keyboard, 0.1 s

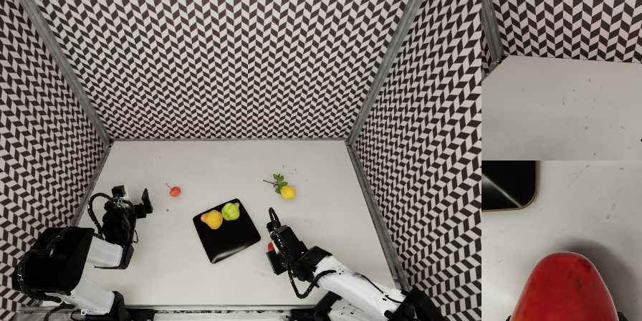R 120 862 303, -19 88 43, 90 -1 43, 51. L -388 771 485, -16 14 98, 99 0 16, 92. Camera 886, 0 77 64, 100 0 0

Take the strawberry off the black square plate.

R> x41
